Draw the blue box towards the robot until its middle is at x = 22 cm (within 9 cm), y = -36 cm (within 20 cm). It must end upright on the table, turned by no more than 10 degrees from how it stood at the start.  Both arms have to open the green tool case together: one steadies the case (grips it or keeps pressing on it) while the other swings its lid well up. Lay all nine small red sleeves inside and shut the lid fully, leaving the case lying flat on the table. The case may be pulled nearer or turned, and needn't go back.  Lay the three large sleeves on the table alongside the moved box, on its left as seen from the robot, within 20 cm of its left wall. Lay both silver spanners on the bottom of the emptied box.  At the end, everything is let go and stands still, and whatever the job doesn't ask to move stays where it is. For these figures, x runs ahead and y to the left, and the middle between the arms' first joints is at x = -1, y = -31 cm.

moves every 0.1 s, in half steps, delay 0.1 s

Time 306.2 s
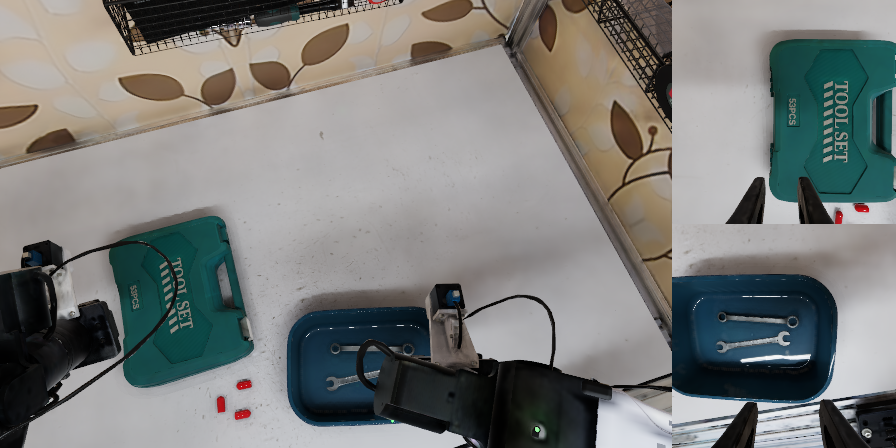C568 R531655260491596526600509503044 L422653278487590542596500529026

R498486512507504504500
R500492508
R501494504
R499496502
R498496499
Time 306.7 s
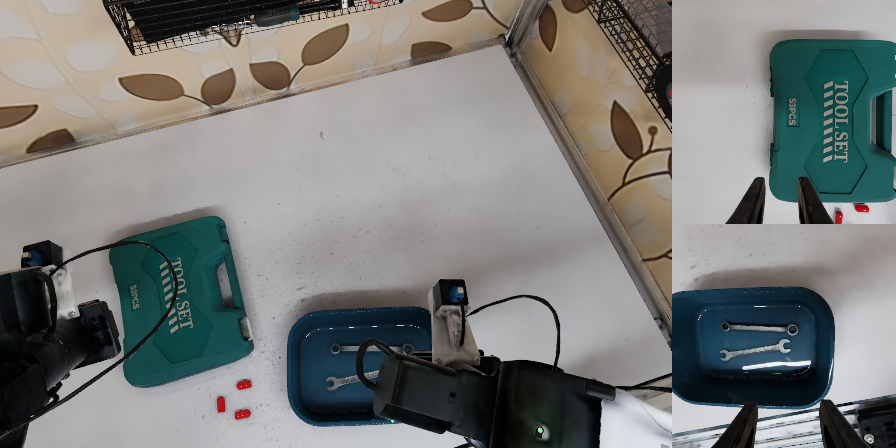C568 R531654261491595529600509501044 L422653278487590542596500529026

hold
hold
hold
hold
hold
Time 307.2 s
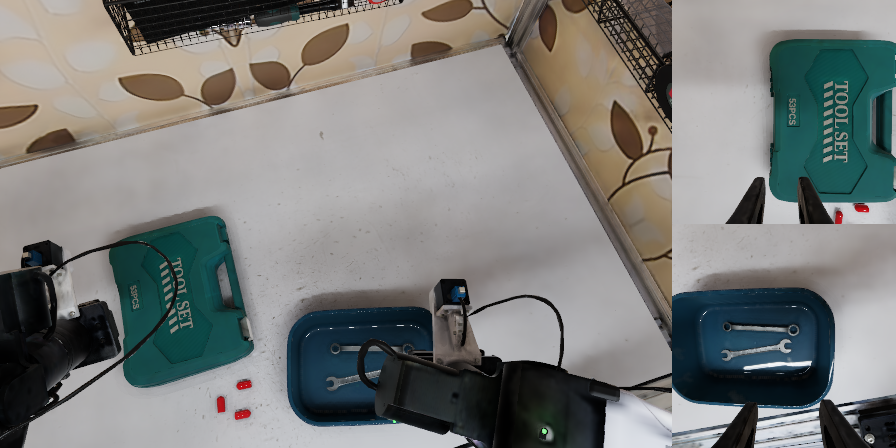C568 R531654261490595529599510501044 L422653278487590542596500529026

hold
hold
hold
hold
hold
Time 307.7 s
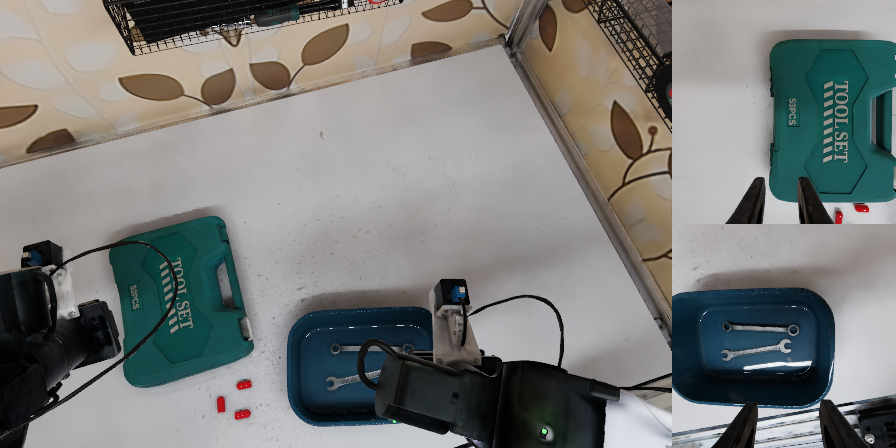C568 R531654261490595529599510501044 L422653278487590542596500529026

hold
hold
hold
hold
hold
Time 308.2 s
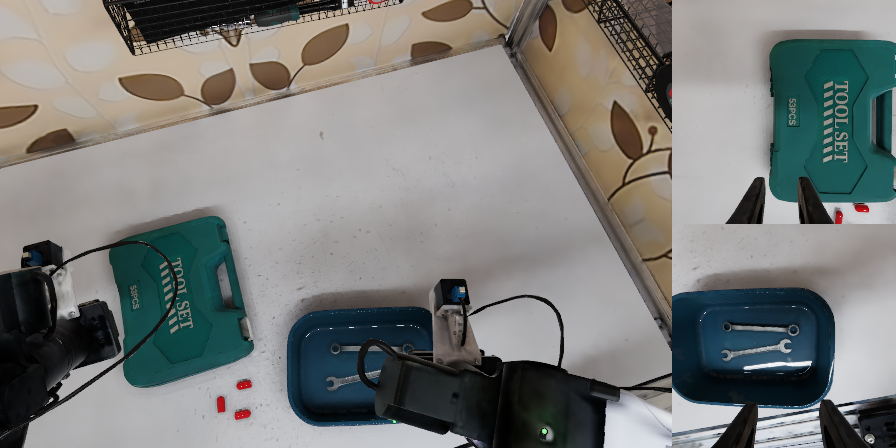C568 R531654261490595529599510501044 L422653278487590542596500529026

done
